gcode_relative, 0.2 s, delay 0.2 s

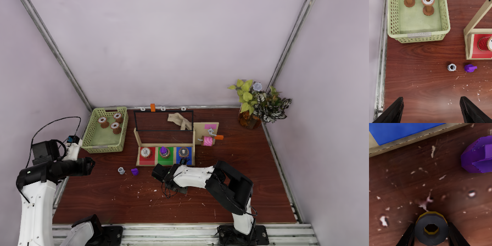R 216 -35 15, 29 -9 -95, -30 -95 0, 39. L 230 356 223, 57 -1 -82, -1 -100 1, 73. Camera -112 -68 900, 63 0 -77, -1 -100 -1

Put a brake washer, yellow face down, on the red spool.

T1 G91 G1 X8.2 Y13.7 Z34.7 A-1.2 B-2.7 C6.4 S0.0
T2 G91 G1 X0.0 Y0.0 Z0.0 A0.0 B0.0 C0.0 S73.6
